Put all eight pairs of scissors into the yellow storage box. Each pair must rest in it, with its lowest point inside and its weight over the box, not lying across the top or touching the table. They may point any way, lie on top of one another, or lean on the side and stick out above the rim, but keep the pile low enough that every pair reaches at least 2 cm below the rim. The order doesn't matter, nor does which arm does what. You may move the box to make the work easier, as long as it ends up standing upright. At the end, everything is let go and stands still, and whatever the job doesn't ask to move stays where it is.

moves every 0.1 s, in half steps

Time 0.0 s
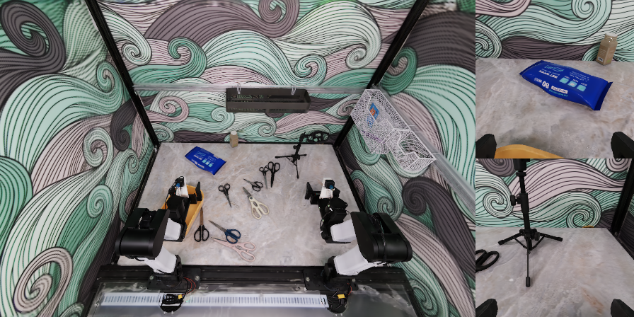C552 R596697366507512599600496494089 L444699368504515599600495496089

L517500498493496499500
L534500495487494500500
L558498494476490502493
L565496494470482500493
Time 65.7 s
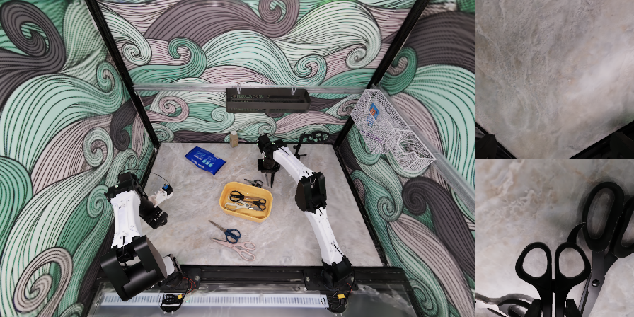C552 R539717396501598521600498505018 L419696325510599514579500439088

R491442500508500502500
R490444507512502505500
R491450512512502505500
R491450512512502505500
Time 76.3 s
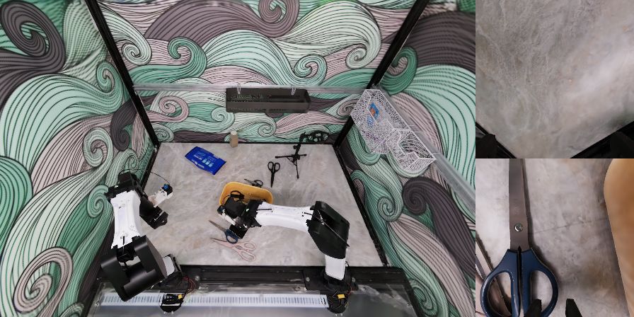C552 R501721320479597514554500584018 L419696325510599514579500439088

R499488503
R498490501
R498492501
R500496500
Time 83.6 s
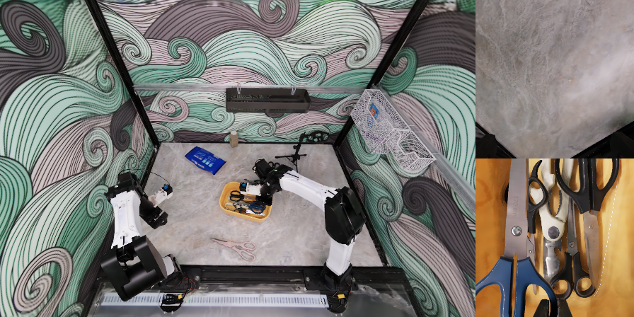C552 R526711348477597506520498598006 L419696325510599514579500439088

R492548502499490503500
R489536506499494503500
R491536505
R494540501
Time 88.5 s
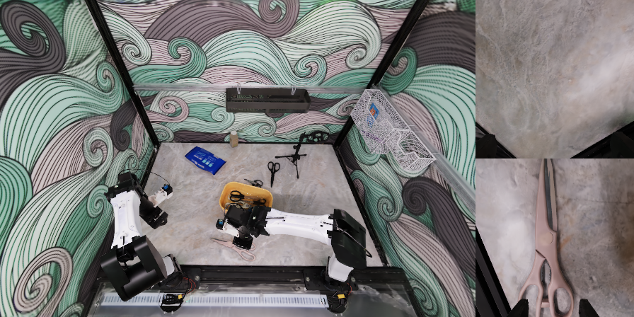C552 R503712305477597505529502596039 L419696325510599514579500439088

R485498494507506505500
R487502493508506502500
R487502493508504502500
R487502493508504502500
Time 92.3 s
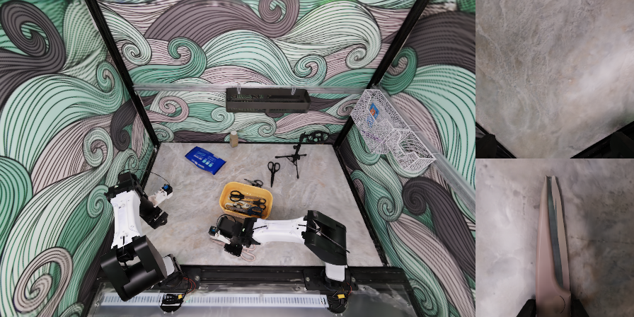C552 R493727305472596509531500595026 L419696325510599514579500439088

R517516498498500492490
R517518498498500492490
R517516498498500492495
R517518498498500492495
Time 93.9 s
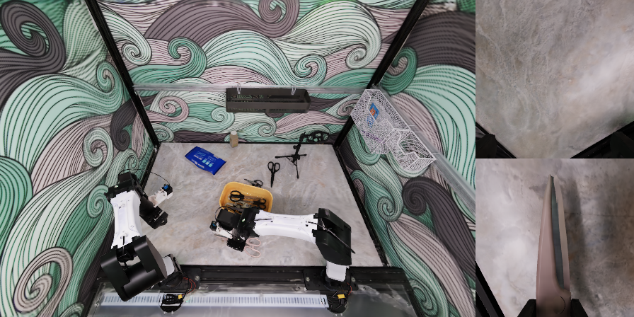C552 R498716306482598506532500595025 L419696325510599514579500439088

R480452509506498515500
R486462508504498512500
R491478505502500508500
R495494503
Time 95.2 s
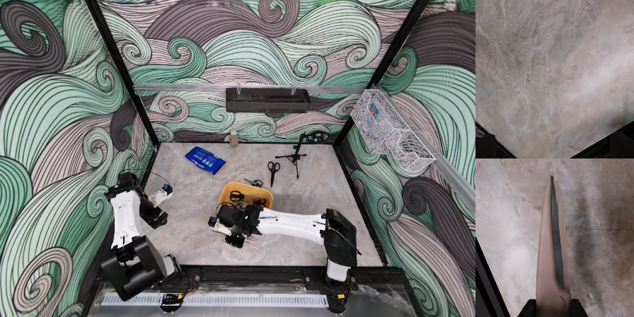C552 R495710307475596509531499595025 L419696325510599514579500439088

R504506498
R504504498
hold
hold
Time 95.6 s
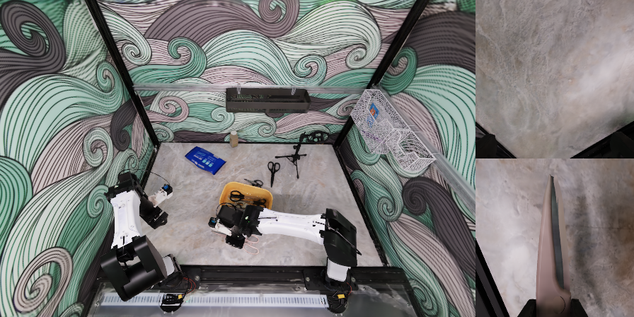C552 R496710307476597509531499595025 L419696325510599514579500439088

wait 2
R504490512
R507480526
R513466545
R517450557500500500500
R516442564
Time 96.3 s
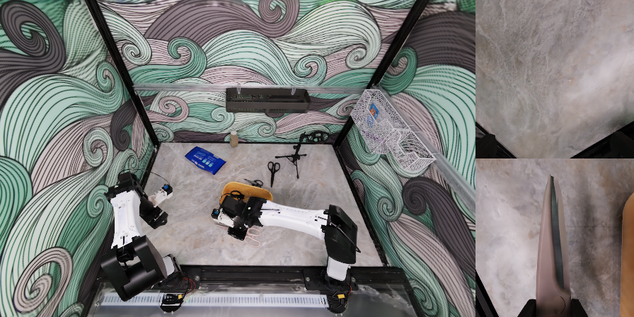C552 R498706316475596510534499594025 L419696325510599514579500439088

R520446562
R522454558500494496500
R524462557497494495500
R525472559496494493500
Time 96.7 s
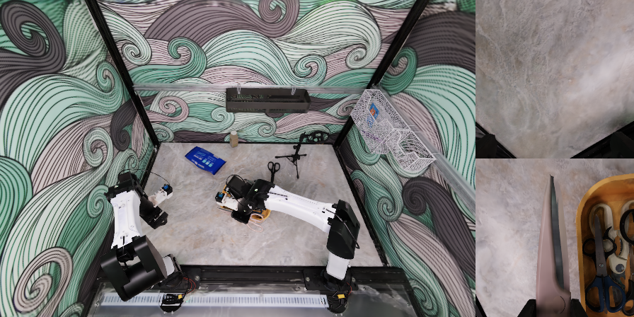C552 R501696328473595512536498593025 L419696325510599514579500439088

R526484561495494491500
R527496563494494489500
R527502563493494490500
R524506565493494492500
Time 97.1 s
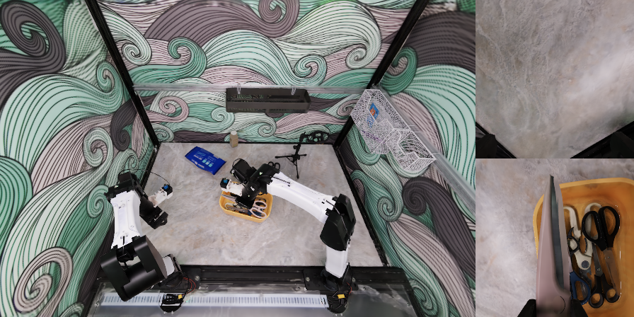C552 R506692340474596513537498593025 L419696325510599514579500439088

R524508565493494492500
R522520566493494492500
R521530564493494495500
R518552554493494495500
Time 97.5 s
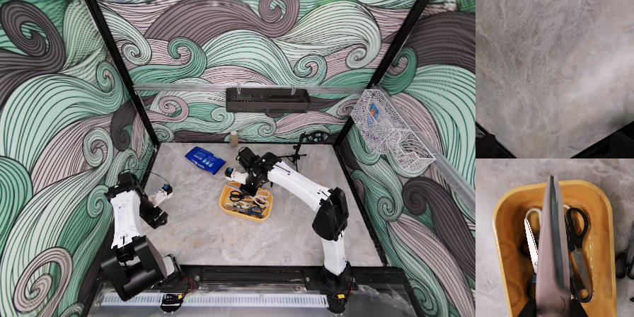C552 R510693352475596513539497592025 L419696325510599514579500439088

R513568545493494495500
R502582529495494496500
R493594517496494497500
R492578507495494498500
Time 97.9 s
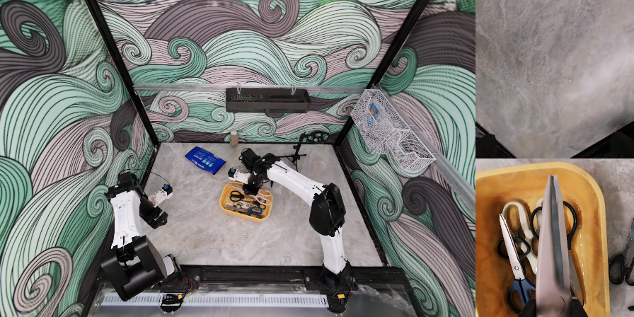C552 R513702357477597511538498592025 L419696325510599514579500439088

R488574507497494499500
R486568508
R489570506
R490558503
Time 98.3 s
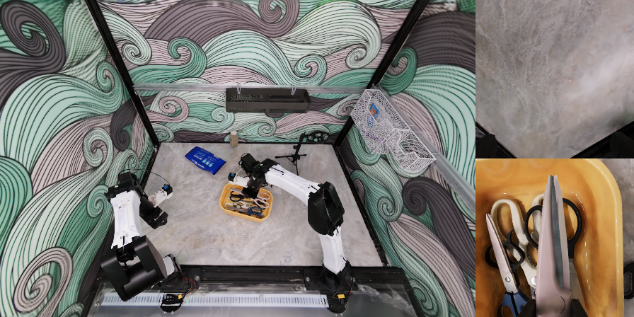C552 R512709357477597512538498593025 L419696325510599514579500439088

R490554503
R492550502
R495552498
R495552498495498498500
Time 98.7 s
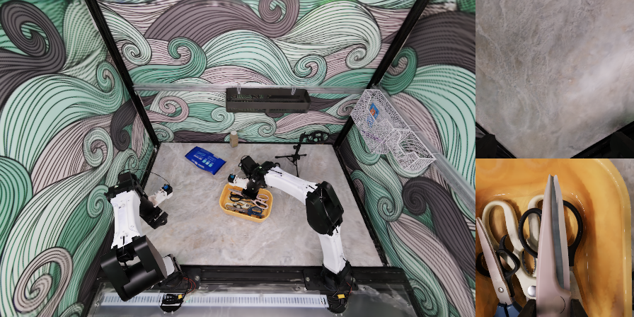C552 R512713358476596513538497593025 L419696325510599514579500439088

R496546497495498498500
R495546498495498498500
R496546497495498498500
R495548496494498497500
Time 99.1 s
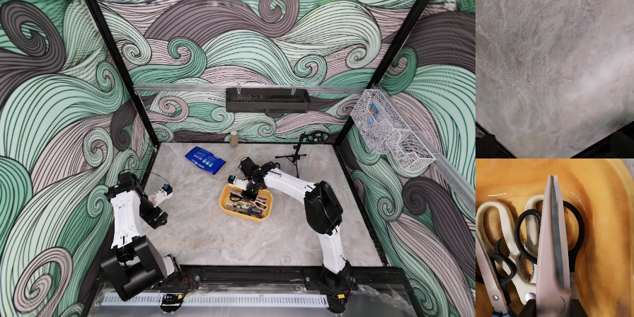C552 R511716358475596513537497593025 L419696325510599514579500439088

R497544495494498497500
R497538495494498497515
R499534494494498497515
R499532494494498497510
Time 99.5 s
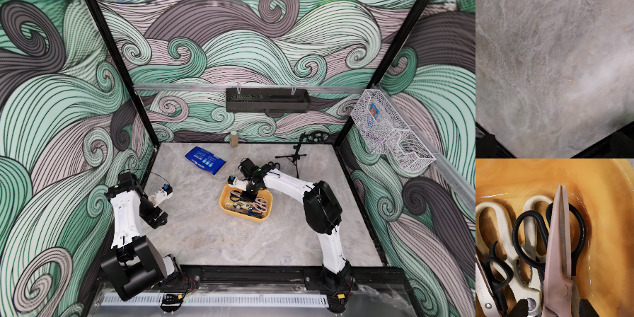C552 R511717358475596513537497593039 L419696325510599514579500439088

R500532491493498495500
R501530490493498495500
R501522493494498497500
R499508494
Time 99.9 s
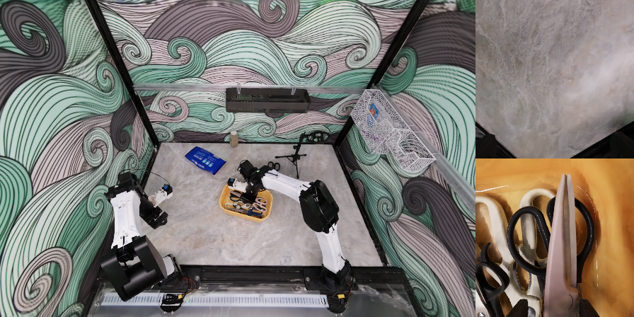C552 R511721358477597511537499593039 L419696325510599514579500439088

R500500496
hold
hold
R501482497
R501464497
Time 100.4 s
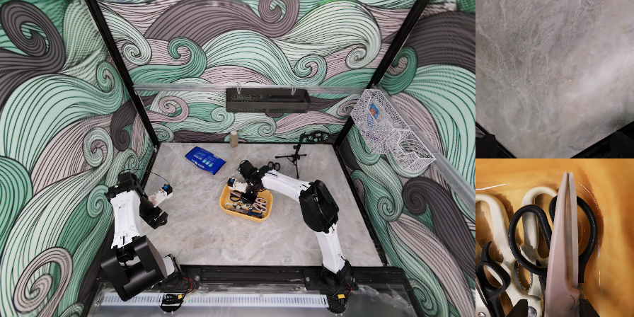C552 R512721357477597510537500593040 L419696325510599514579500439088

R500432500501508502500
R499406503502516504500
R505388509505530504505
R512378514506544506505
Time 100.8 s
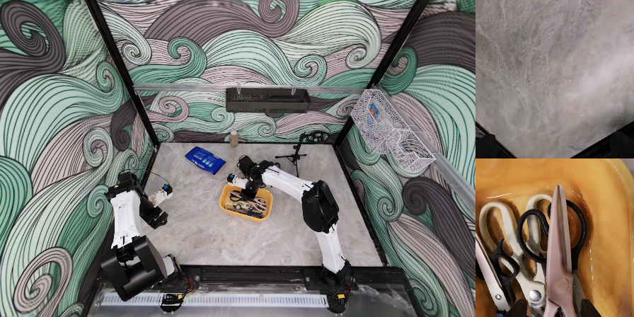C552 R511713358478597509543501590043 L419696325510599514579500439088

R529386528507550505508
R541400542507552505506
R555430556507554505508
R567452569506556503505
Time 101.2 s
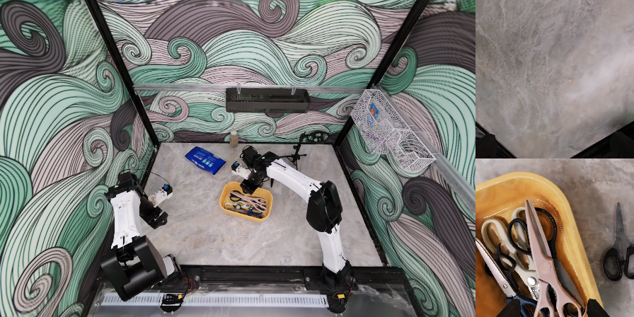C552 R515703363478596515561502579053 L419696325510599514579500439088

R569466574508556502507
R562470578511556503505
R556480579511554503508
R556492579510554501506
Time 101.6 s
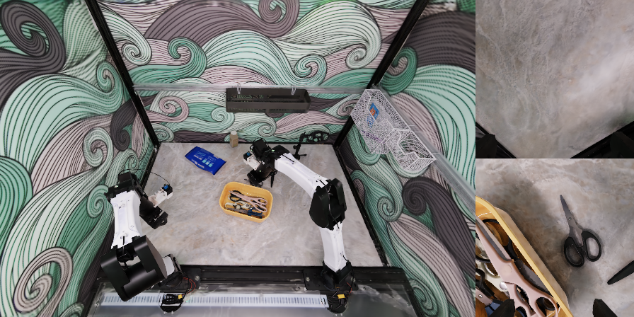C552 R525700373481596521579502562062 L419696325510599514579500439088

R555504581510554501508
R556510583510554501505
R557510585512554501508
R555506589513554502505
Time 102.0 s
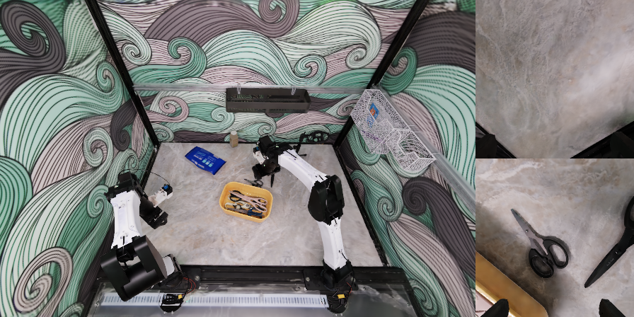C552 R533704383487596525591501541072 L419696325510599514579500439088

R555506589514556501508
R556508586514556501505
R557512585513556500508
R559514584513556500505
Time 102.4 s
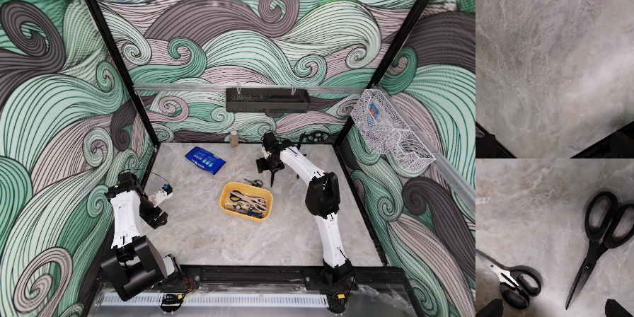C552 R540708394494595530598501518082 L419696325510599514579500439088

R545506562513542500500
R545506553511540499506
R538502550511536499506
R537504555512536498500
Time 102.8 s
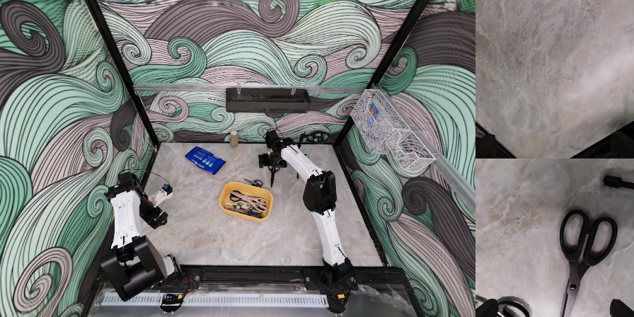C552 R545710402498594533600501502088 L419696325510599514579500439088

R535506540507530496500
R536504533506528494500
R532500530506524494500
R531498529507524496500
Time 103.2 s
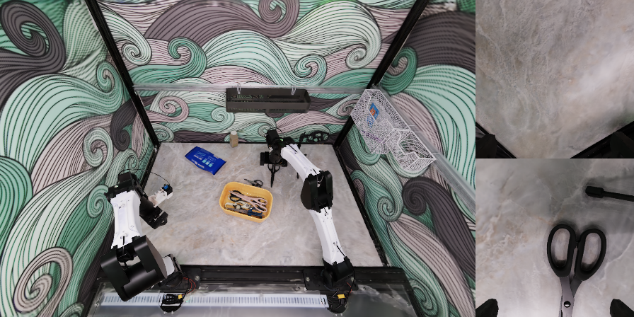C552 R548712406501594534600501493088 L419696325510599514579500439088

R532500526507522496500
R531502524506522494500
R529500525506520494500
R528500526506520494500
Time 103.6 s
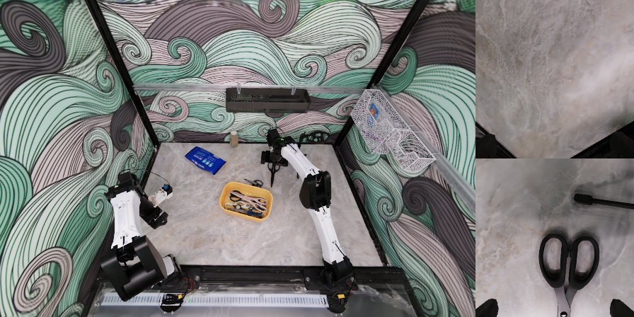C552 R549713408504594535599501486088 L419696325510599514579500439088

R528500521506518494500
R527498517504516495500
R523494513504512495500
R520492512506510494500
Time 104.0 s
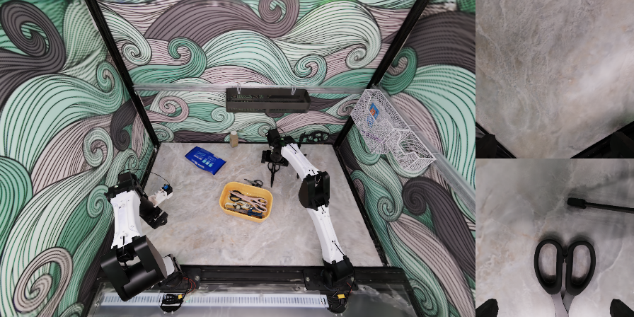C552 R551714409505594534599501483088 L419696325510599514579500439088

R517492511506510494500
R517494511506510494500
R517492511506510494500
R515494510505508497500
